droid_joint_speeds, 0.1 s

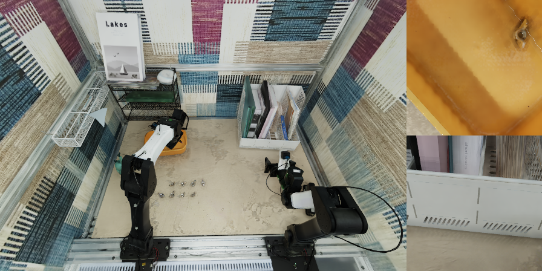R joints -2 86 13 60 -1 -3, 368 -316 98, 97 -2 -26, -1 -100 4, 89. L joints -17 116 105 -60 -20 -73, 463 224 138, 37 24 -90, 82 -54 20, 20. Camera -104 64 904, 62 -1 -79, -2 -100 0

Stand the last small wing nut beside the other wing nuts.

[0.00, 0.00, 0.00, 0.00, 0.00, 0.00, 0.00, 0.10, 0.44, 0.55, 0.11, -0.02, 0.22, 0.76]
